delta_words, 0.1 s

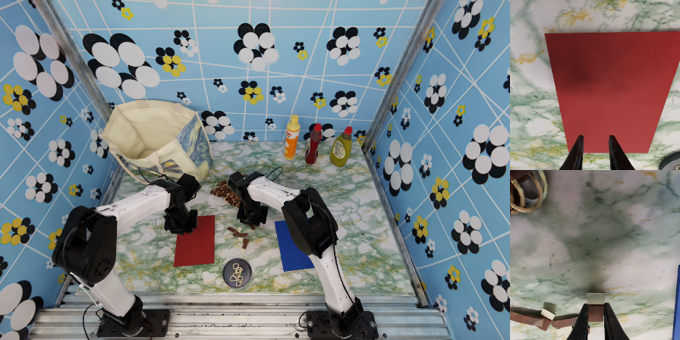R -13 860 440, 2 100 -3, 98 -2 -19, 13. L -248 822 395, 0 100 -1, 100 1 9, 24. Camera 886, -1 77 63, 100 1 0

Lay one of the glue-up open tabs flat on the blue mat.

R left 1 up 16 away 2 tipaway 1 tipleft 1 close 5 L tipaway 0 open 1
